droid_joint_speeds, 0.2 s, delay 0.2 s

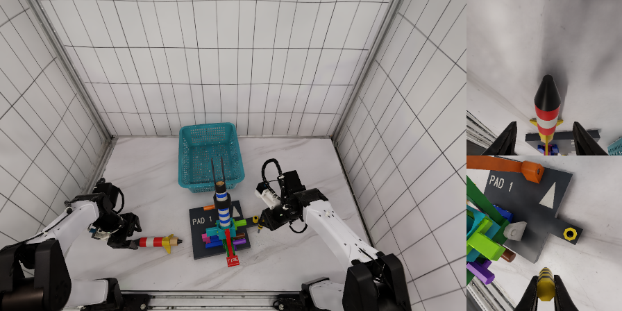R joints 16 73 50 -49 -25 -12, 234 -165 121, 15 48 -87, 56 -77 -33, 15. L joints 6 78 44 -58 17 -83, 198 275 62, 0 -31 -95, 100 0 -1, 55. Camera -123 -60 886, 65 0 -76, 0 -100 0

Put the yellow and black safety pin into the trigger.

[-0.12, -0.04, -0.11, -0.07, -0.24, 0.48, 1.00, 0.00, 0.00, 0.00, 0.00, 0.00, 0.00, 0.41]
